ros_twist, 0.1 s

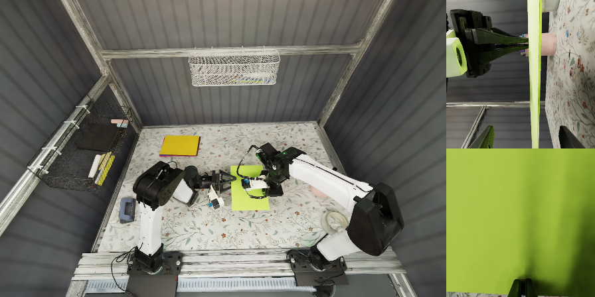R 233 -133 122, -1 16 -99, 100 4 0, 6. L 287 -4 116, -2 -100 1, 3 -1 -100, 58. Camera -79 23 821, 62 2 -79, -1 -100 -3

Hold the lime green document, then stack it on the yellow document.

right_twist: {linear: {x: 0.000, y: 0.000, z: 0.000}, angular: {x: 0.00, y: 0.00, z: 0.00}}
right_gripper: {position: 0.002}
left_twist: {linear: {x: 0.002, y: -0.024, z: -0.003}, angular: {x: 0.02, y: 0.01, z: -0.04}}
left_gripper: {position: 0.058}
